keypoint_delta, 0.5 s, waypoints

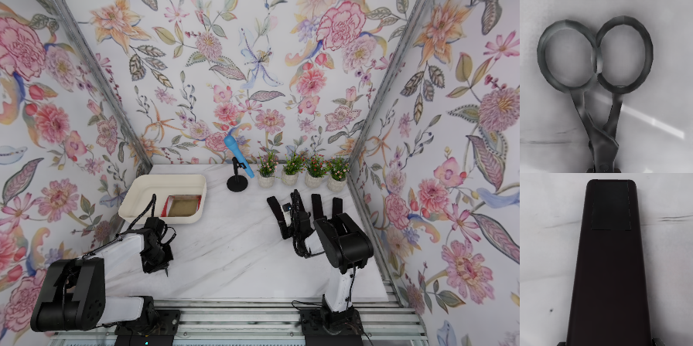R 111 857 496, -33 56 76, 92 0 40, 47. L -378 857 295, 0 100 0, 88 0 47, 10. Camera 870, 0 73 68, 100 0 0

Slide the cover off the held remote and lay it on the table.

R500422494541502515458502479 L495475507494499489507499509
